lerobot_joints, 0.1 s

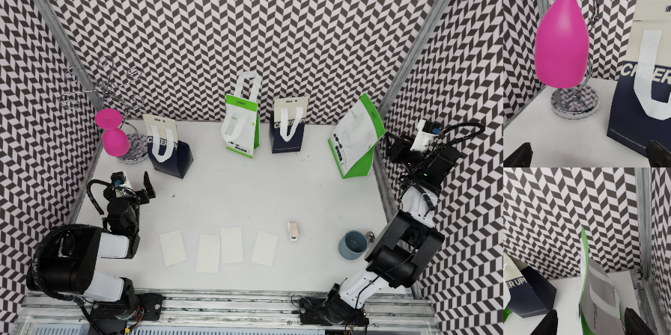R joints -37 96 69 15 -46 8, 459 -494 279, 97 17 -18, 11 -95 -30, 50. L joints -1 85 12 69 -14 -3, 362 341 146, 97 23 -10, 24 -97 4, 94. Camera -130 -38 970, 55 -1 -83, 2 -100 3
{"right_j1.pos": -36.9, "right_j2.pos": 96.5, "right_j3.pos": 68.8, "right_j4.pos": 14.5, "right_j5.pos": -45.9, "right_j6.pos": 8.1, "right_grip.pos": 53, "left_j1.pos": -1.1, "left_j2.pos": 85.2, "left_j3.pos": 11.6, "left_j4.pos": 69.0, "left_j5.pos": -14.4, "left_j6.pos": -3.3, "left_grip.pos": 100}

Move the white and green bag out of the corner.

{"right_j1.pos": -32.3, "right_j2.pos": 98.6, "right_j3.pos": 67.4, "right_j4.pos": 19.3, "right_j5.pos": -38.6, "right_j6.pos": 9.6, "right_grip.pos": 53, "left_j1.pos": -1.1, "left_j2.pos": 85.2, "left_j3.pos": 11.6, "left_j4.pos": 69.0, "left_j5.pos": -14.4, "left_j6.pos": -3.3, "left_grip.pos": 100}
